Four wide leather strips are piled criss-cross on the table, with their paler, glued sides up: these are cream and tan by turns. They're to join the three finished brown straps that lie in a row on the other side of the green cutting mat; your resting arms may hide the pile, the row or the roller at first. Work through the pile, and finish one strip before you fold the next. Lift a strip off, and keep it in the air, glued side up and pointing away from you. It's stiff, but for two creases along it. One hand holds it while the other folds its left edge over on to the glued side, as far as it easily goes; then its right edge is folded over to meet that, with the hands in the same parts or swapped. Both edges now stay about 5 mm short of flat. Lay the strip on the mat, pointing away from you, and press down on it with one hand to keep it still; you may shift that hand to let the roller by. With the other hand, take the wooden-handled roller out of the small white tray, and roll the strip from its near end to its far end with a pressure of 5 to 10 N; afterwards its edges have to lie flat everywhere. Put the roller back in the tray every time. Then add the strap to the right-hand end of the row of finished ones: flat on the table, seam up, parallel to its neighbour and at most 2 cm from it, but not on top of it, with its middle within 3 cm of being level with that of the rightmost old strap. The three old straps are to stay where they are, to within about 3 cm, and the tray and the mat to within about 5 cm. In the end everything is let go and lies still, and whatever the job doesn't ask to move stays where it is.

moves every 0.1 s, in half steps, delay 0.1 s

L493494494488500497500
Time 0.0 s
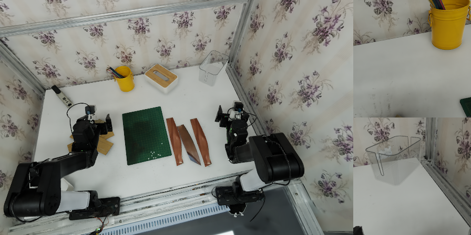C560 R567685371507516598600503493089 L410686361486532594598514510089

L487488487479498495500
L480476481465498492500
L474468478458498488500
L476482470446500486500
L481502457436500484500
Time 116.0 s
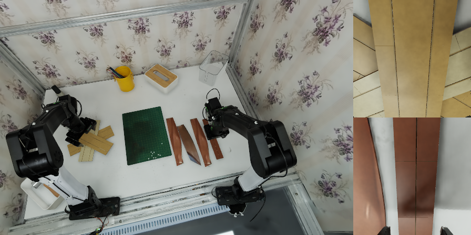C560 R548707347499599512597498526041 L395710341500600499542501591087

R461424493496504534500 L506534501
R447450490492506545500 L504526501
R436468492493508552500 L505524497
R429468498496508556500 L506526493
R421468505497510561495 L507522489
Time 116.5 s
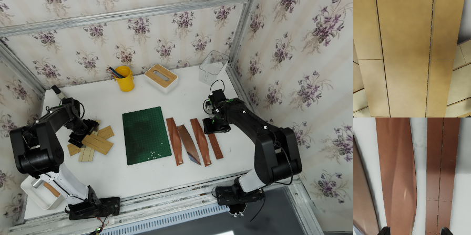C560 R541700345477597507595521522041 L395714342499600501542500591087

R420468509498510563495 L508516490
R420470509498510563495 L508512490
R421472507498510563500 L507512489
R418470510498510563500 L507512489
R417468512500510566500 L507512487
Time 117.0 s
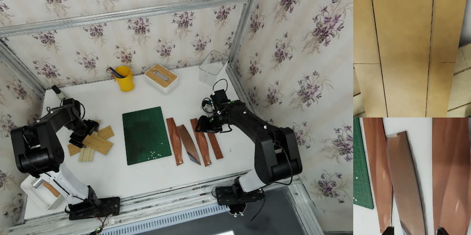C560 R528698346447584505584552514035 L395715342499600501542500591087

R419466515500510566500 L507510489
R419464515500508566500 L506506493
R418462517500508566500 L502502498
R418460518502508566500
R414456516502506566495 L502502498
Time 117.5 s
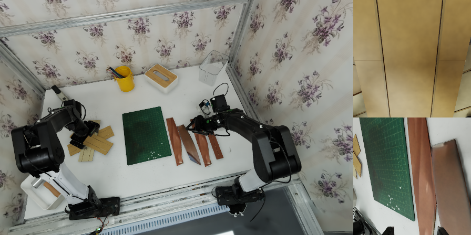C560 R516697347422562508563578504035 L395716341499600500542500591087

R414450516504506566495
R416444518505506569495
R419438521507506569500
R421432521511506570500
R423424522513506571500
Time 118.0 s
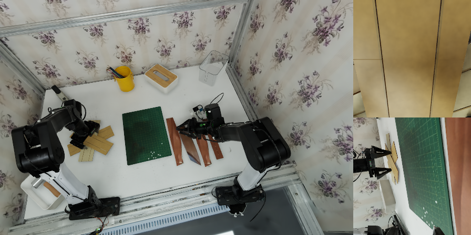C560 R503699347407535511535594493028 L395716341499600500542500591087

R429418517516506567500
R434416512516506565500
R456418506517506551500
R476420505520504537500
R492420508523504528500
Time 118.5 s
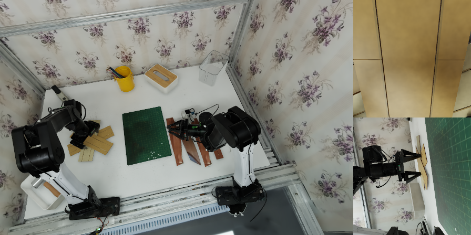C560 R492696349401511513509599490028 L395716341499600500542500591087

R497438505520504519500
R499454504516502512500
R500464502512502509500
R500470502511502507500
R500474500511502507500
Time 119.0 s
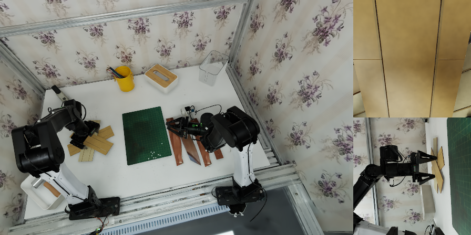C560 R492691350401504515503600495028 L395716341499600500542500591087

R500480500507500504500
R500486498
R498494498
hold
R500506498
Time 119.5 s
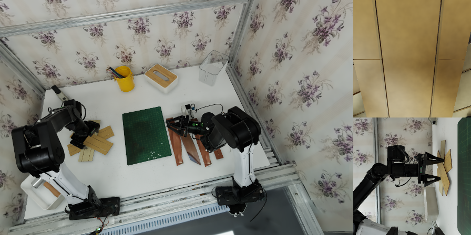C560 R492688350401501515501600499028 L395716341499600500542500591087

R500506498
R498506498
R498506498
R500506498
R500506498
R500506498
R500504498
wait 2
L500502498500500500495
L500502498500500500495
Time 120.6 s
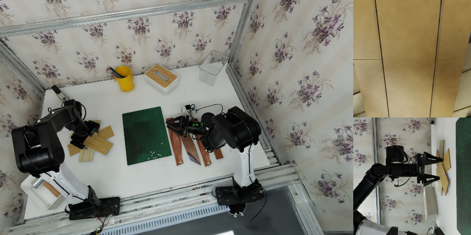C560 R492689350401502515502600498028 L395716341499600500542500591085

L499502496500500500493
L499502496500500500493
L499502496500498500493
L499502496498498500493
L499502496500498500493
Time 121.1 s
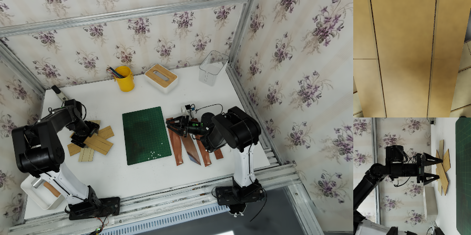C560 R492689350401502515502600498028 L396716341499600500542500591074

L499502496500500500493
L497502495500500500493
L497502495500500500493
L497502495498498500493
L497502495498498500495
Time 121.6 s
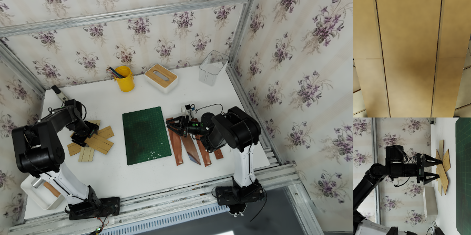C560 R492689350401502515502600498028 L396716341499600500542500591066

L497502495500498500495
L497502495500500500506
L497502495
L497502495
L497502495
L497502495
L497502495
L497502495
L497502495
L497484495
L497468495
L511442498498506500500
L522416501500514500500
L544382512504528501500
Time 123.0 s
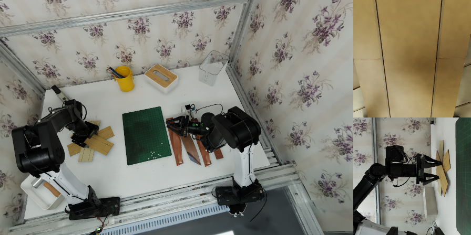C560 R492689350401502515502600498028 L398714339501600495544504590066

L557356527510538502500
L581356532514546503500
L598372528512550501500
L618408520508550500500
L627432520506550499500
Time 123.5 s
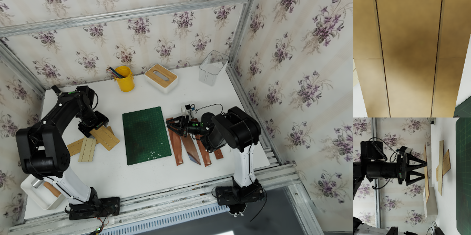C560 R492689350401502515502600498028 L417697345499600496570503572066

L631448527508548500500
L632458534509546498500
L633466538509544498500
L633466538509544498500
L634462540509544496500
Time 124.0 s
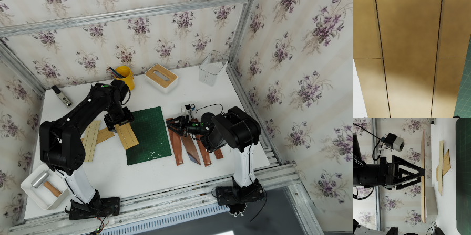C560 R492689350401502515502600498028 L446694349498600496590504543066

L633460538509546496500
L619460535507542495500
L605462528507538495500
L577464521505528497500
L556464517505522497500
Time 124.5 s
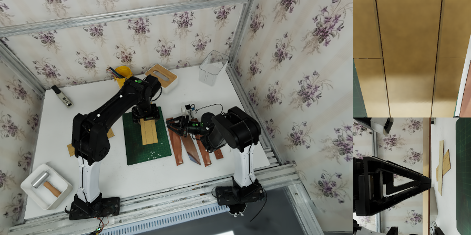C560 R492689350401502515502600498028 L472692355498600498599502516066

L528466512505512497500
L508468508505506497500
L499468506505502497500
L500468510507500495500
L501468515510500494500
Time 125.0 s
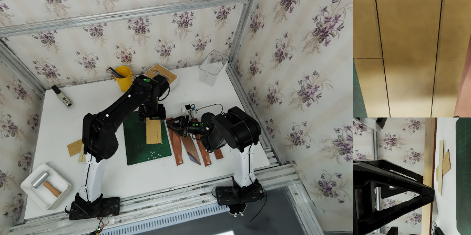C560 R492689350401502515502600498028 L475692354496600496599504510066

L502470517510500494500
L503472515510500494500
L502476511507500495500
L499484504
L500486502
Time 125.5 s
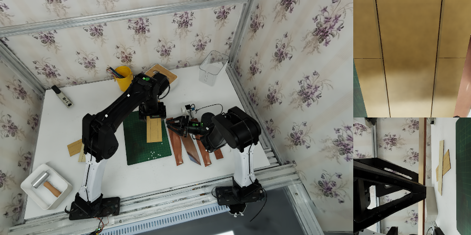C560 R492689350401502515502600498028 L476690356498600499600502509066

L500488502
L500488502
L500488502
L500490500
L498490500
L498492500
hold
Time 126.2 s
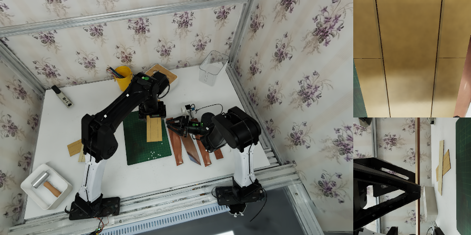C560 R492689350401502515502600498028 L476688356499600500600501510066

hold
L500504500
L500504500
L500504500
L500504500
L500504500
L500504500
L500504500
R486502499 L500504500
R472502498 L500504500
R448502494 L500504500
R431502499
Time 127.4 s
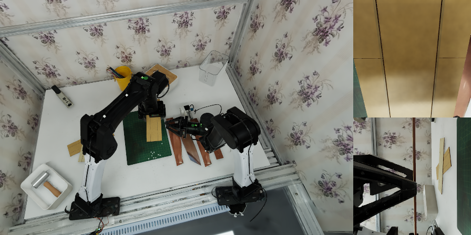C560 R489688348401501513501600499028 L476688356499600500600501510066

R435508506
R446518512496508499500
R469528518493510496500
R484526517493510496500
R494522517493508496500
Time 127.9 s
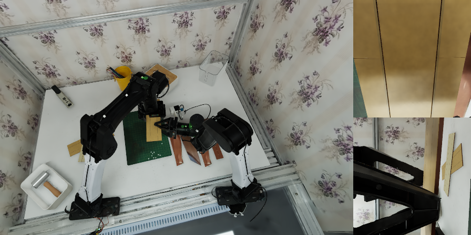C560 R479686347401499513500600502028 L476688356499600500600501510066

R497522514493506496500
R495522511493504496500
R495522511493504496500
R496520509493502496500
R497514505
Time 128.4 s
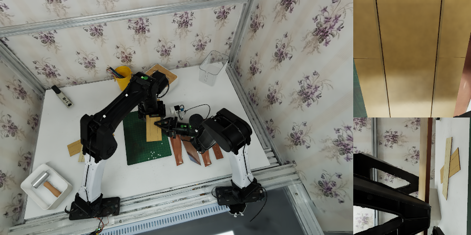C560 R479688348401501515501600500028 L476688356499600500600501510066

R498506502
hold
hold
hold
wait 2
R500500498502500500472
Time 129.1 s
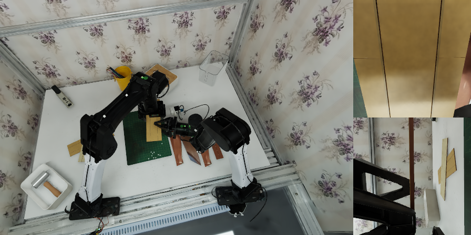C560 R479689349401502515501600498028 L476688356499600500600501510066

R500500498502500500472
R500500498502500500490
R500504498
hold
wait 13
L500500500500500500522
